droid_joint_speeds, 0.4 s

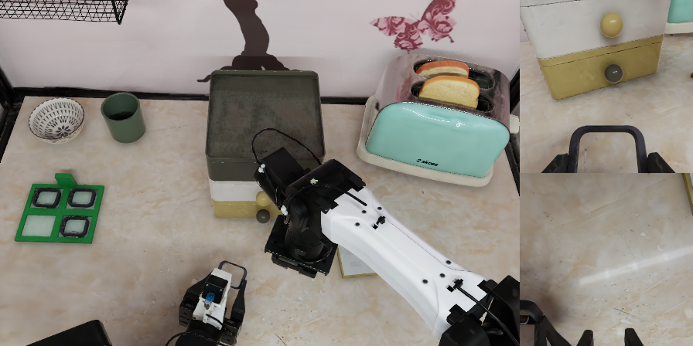R joints 37 112 98 -74 -3 57, 300 -68 121, -1 7 -100, -35 -93 -6, 23. L joints -57 109 21 72 -37 -8, 287 44 69, 92 -32 -22, -34 -94 -5, 49. Camera 5 0 867, 54 -1 -84, 1 -100 2

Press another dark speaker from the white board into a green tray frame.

[-0.02, -0.19, -0.29, 0.28, 0.21, -0.14, 0.76, 0.38, -0.25, -0.20, -0.08, 0.31, 0.04, 0.64]
